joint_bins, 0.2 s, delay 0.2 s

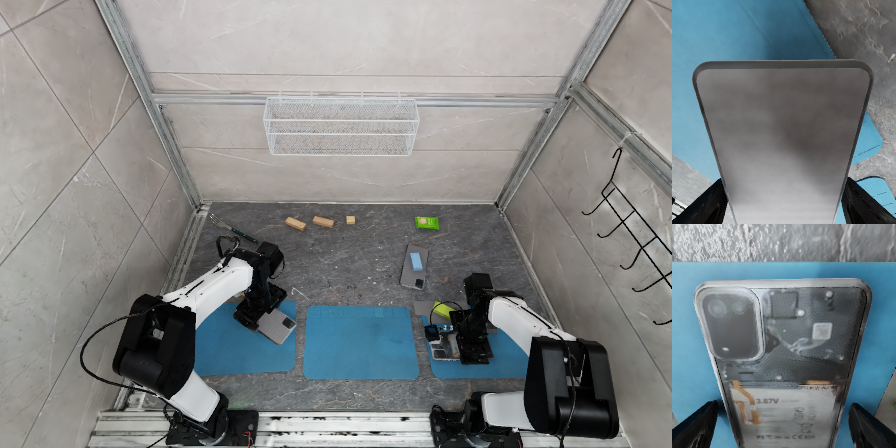R joints -4 78 37 -48 0 -95, 196 -321 19, 0 0 -100, 100 1 0, 92. L joints -20 91 61 -62 0 -75, 247 215 70, -4 1 -100, 82 -57 -3, 77. Camera -133 31 891, 66 -1 -75, 1 -100 1

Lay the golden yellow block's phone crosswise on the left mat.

128 128 128 128 128 128 254 129 119 119 128 127 100 154
